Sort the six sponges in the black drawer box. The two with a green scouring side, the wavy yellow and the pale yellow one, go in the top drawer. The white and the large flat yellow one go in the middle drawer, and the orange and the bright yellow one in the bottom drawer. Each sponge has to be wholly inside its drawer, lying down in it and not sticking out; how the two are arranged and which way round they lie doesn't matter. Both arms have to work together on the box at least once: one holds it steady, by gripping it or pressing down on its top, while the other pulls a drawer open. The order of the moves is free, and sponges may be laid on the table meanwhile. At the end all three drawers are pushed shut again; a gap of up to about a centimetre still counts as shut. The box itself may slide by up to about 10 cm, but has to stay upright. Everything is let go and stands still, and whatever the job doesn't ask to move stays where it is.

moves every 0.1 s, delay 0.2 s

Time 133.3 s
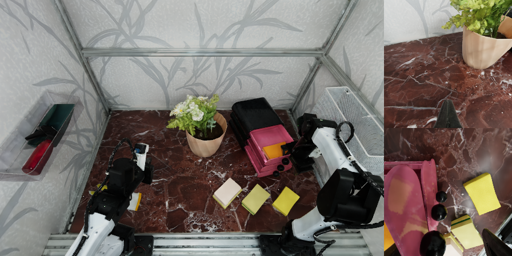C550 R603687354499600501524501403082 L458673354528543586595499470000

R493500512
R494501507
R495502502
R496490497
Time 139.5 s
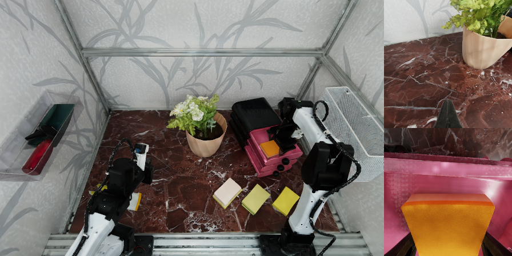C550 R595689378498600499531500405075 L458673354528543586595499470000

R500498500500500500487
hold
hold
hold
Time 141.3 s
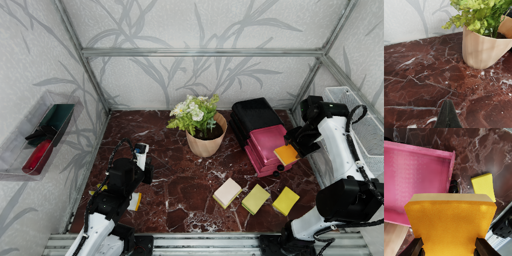C550 R598666356500600509541509409054 L458673354528543586595499470000

R508515475498493500500
R508527476497491500500
R508536474495491500500
R507539482498490500500
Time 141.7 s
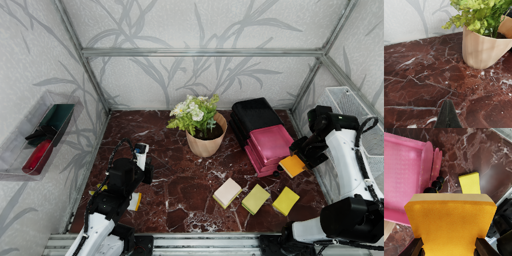C550 R600668345501600508547507412054 L458673354528543586595499470000

R506541491500490500500
R506545495500491500500
R506547498500491500500
R506547499501491500500
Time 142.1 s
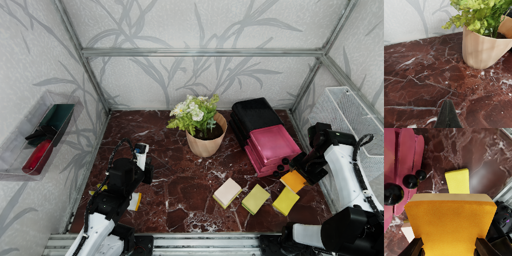C550 R601680336500600502555502417054 L458673354528543586595499470000

R507546499501491500500
R507546499502491500500
R506545500502492500500
R506542500502492500500
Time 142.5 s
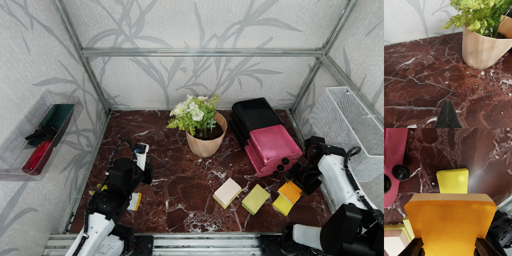C550 R602694332499600499562500422054 L458673354528543586595499470000

R505531503502494500500
R505527505503496500500
R504526505
R502527502
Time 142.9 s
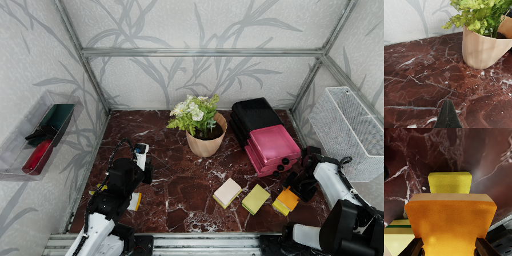C550 R603705330499600499568500427054 L458673354528543586595499470000

R502525501
R502521502
R501519501
R501518500
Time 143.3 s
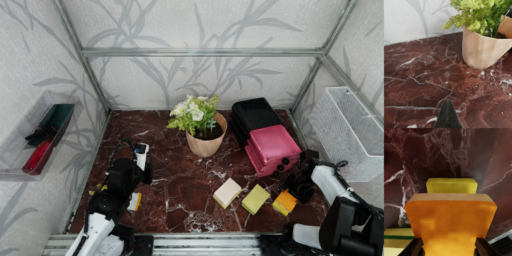C550 R603710330500600501570501428054 L458673354528543586595499470000

R500518499
R500518499
R500517499
R500514498
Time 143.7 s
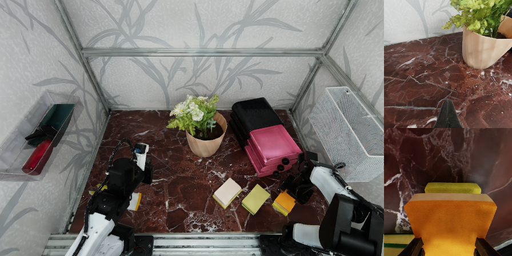C550 R604713331500600502570501428054 L458673354528543586595499470000

R500511498
R500510497498502501500
R499510496497502501500
R499510496497502502500
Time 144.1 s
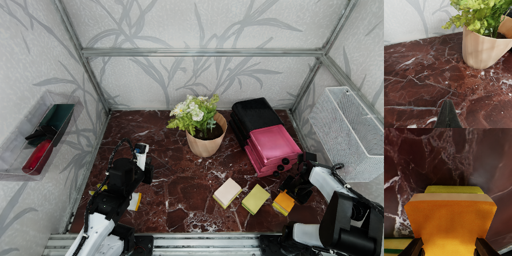C550 R604715331500600502570502428054 L458673354528543586595499470000

R499508496498501502500
R500504498
hold
hold
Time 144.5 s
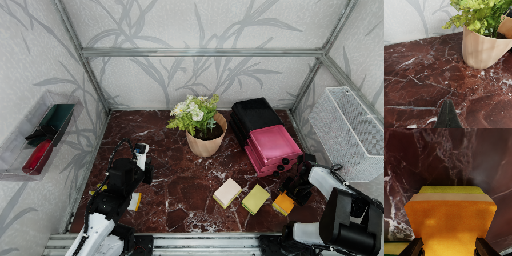C550 R604717330499600500569500428054 L458673354528543586595499470000

R498500501
hold
hold
R499500500499500500529
R499500500499500500529
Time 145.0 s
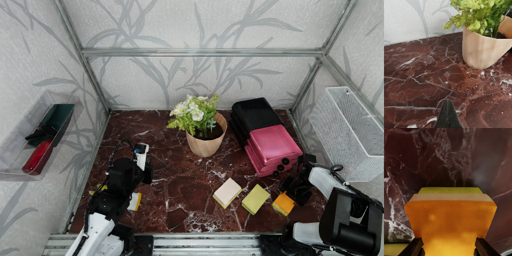C550 R604717330499600500569501427054 L458673354528543586595499470000

R500500500499500500516
hold
hold
hold
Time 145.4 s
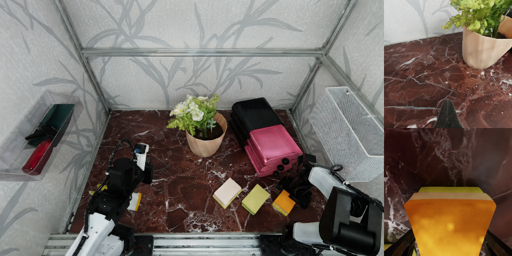C550 R604717330499600500569501427082 L458673354528543586595499470000

R499484500
R498469500
R485464501
R471467501
R470479495
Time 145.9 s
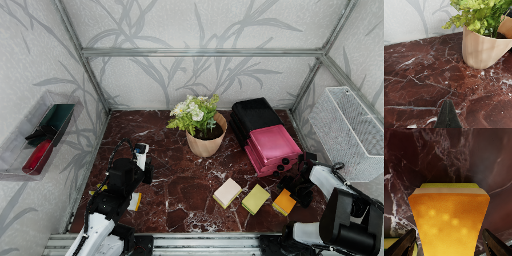C550 R604713331499600499569500428082 L458673354528543586595499470000

R468487492498504500500
R465488495499505500500
R467488498501505500500
R467487500502506500500
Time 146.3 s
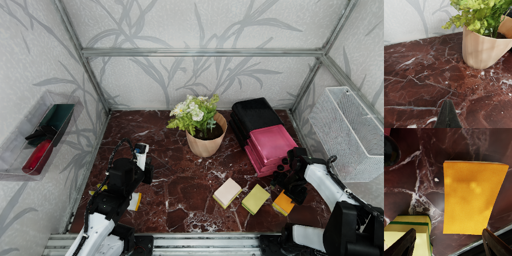C550 R593707330498600499572500430082 L458673354528543586595499470000

R469488501502507500500
R469489501502506499500
R478491502502506500500
R483494501501506500500
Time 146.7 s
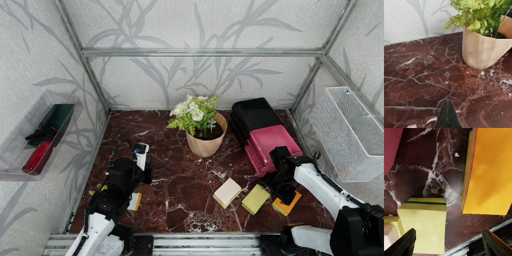C550 R581705330498600498572500431082 L458673354528543586595499470000

R486497501501506500500
R485498501501504499500
R487498502501503499500
R489498504501503500500
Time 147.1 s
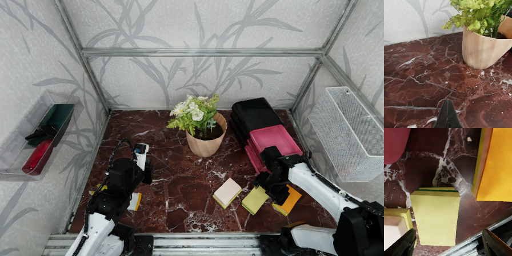C550 R575704329498600499570500429082 L458673354528543586595499470000

R490498505502503500500
R490498505502503500500
R489498506503502500500
R491497507503502500500
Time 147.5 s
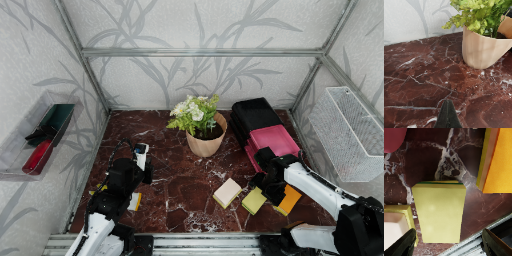C550 R572705329499600497570499428082 L458673354528543586595499470000

R494497507503502501500
R496496507503502501500
R497497506
R498497505
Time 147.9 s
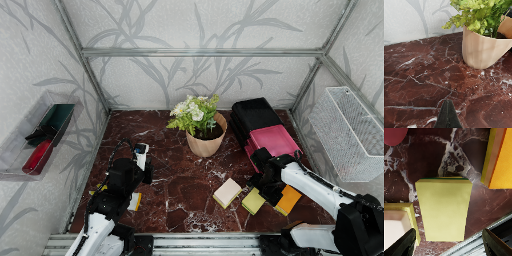C550 R570705329499600497569499428082 L458673354528543586595499470000

R498497505
R498497505
R498497505
R498497504
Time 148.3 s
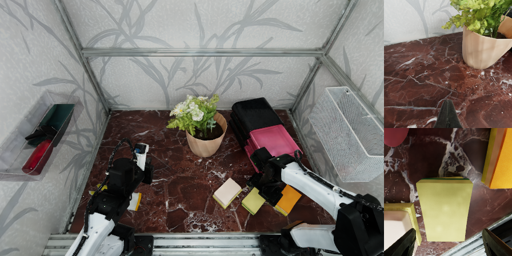C550 R570705329499600498568499427082 L458673354528543586595499470000

R499498502
hold
hold
hold
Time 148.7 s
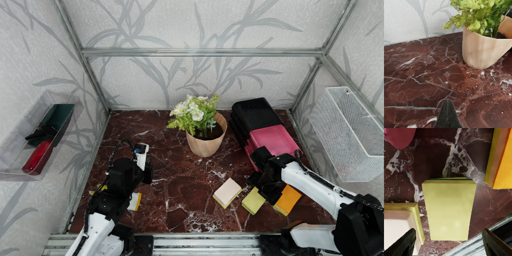C550 R569705330498600499568501427082 L458673354528543586595499470000

R500508499
R499515498500499499500
R500517497
R502520494
R503520495
R503519496
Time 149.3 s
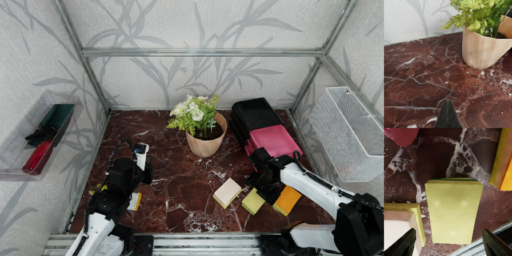C550 R568706331497600501569503427082 L458673354528543586595499470000

R503515496
R503514496
R504514495
R505517494498500498500
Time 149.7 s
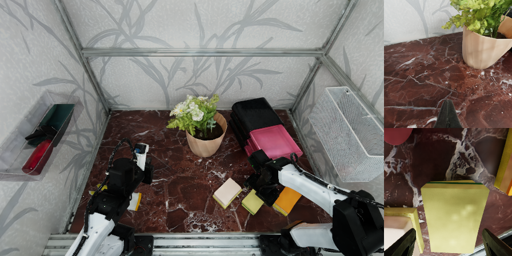C550 R568710331497600501569503427082 L458673354528543586595499470000

R505517494498500498500
R504515494498500498500
R504511495498500498500
R504509495498500498500
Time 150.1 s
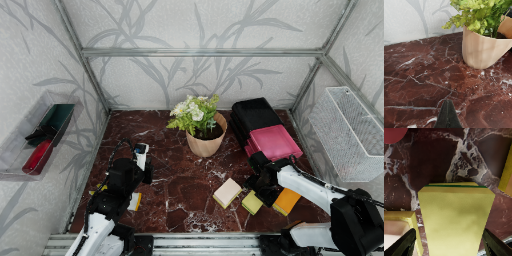C550 R568712331497600502569503427082 L458673354528543586595499470000

R505508494497500498500
R505508493497500498500
R505508492497500498500
R505506493497500498500
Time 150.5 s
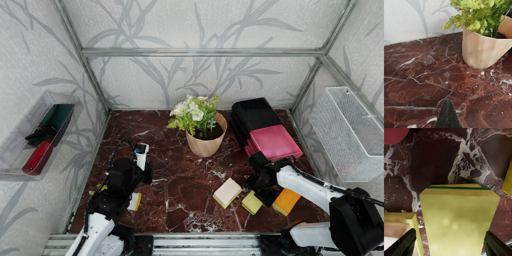C550 R568713331497600502569504427082 L458673354528543586595499470000

R504504496
R502502499
hold
hold
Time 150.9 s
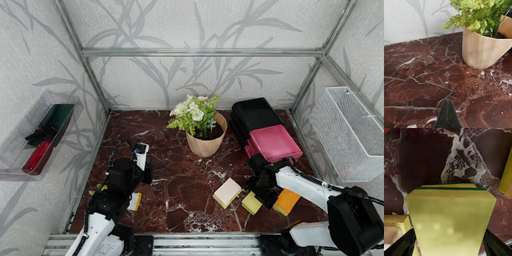C550 R568715329498600500569501427082 L458673354528543586595499470000

hold
hold
R500500499500500500468
R500500499500500500468
R500500500500500500483
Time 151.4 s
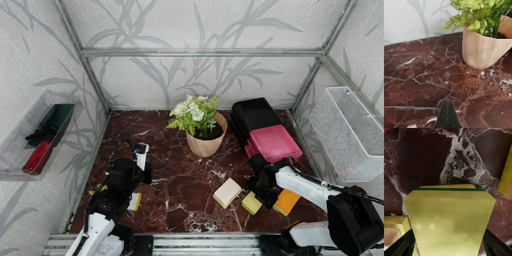C550 R569715329499600499569500427074 L458673354528543586595499470000

hold
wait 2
R500484500500500500507
R500470500
R500448501502503501500
